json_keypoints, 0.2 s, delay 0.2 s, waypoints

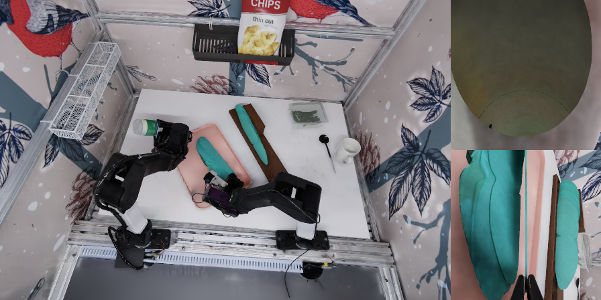R 250 -36 48, 88 -10 -47, 39 -43 81, 2. L 419 281 155, 74 63 -23, -53 34 -77, 62. Camera -151 11 969, 50 -2 -87, 0 -100 2
{"right": {"points": [144.6, -23.7, 104.2, 245.5, -31.0, 38.8, 254.0, -40.6, 56.6]}, "left": {"points": [330.4, 204.5, 181.9, 397.2, 294.8, 123.0, 440.9, 266.5, 186.7]}}

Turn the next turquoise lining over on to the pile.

{"right": {"points": [146.5, -27.3, 113.7, 237.8, -22.7, 32.8, 257.7, -44.9, 66.6]}, "left": {"points": [330.7, 204.5, 181.5, 408.1, 287.8, 138.0, 430.5, 273.3, 170.0]}}
